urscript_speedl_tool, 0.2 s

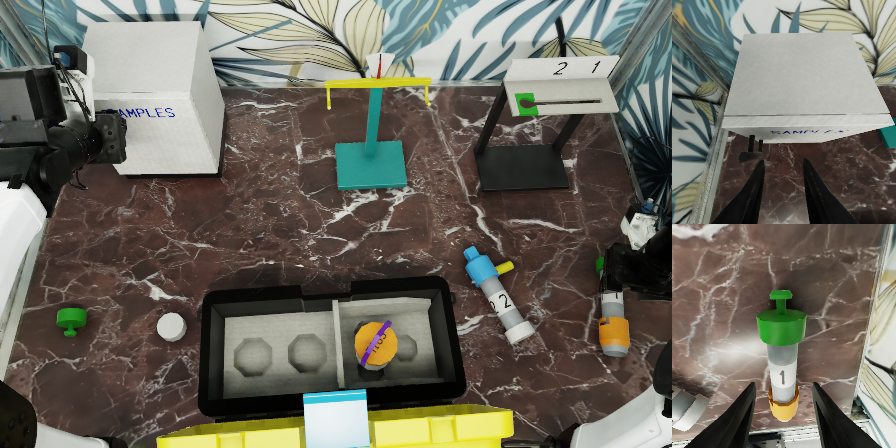R 459 786 281, 1 100 -5, 98 -2 -20, 57. L -332 608 469, 0 65 76, 100 0 0, 39. Camera 843, 0 89 45, 100 0 0

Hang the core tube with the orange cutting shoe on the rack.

speedl(in_tool([0.003, 0.001, 0.043, 0.03, -0.11, 0.00]), a=5) # right
rq_move(105) # right
speedl(in_tool([0.000, 0.000, 0.000, 0.00, 0.00, 0.00]), a=5) # left
rq_move(147) # left
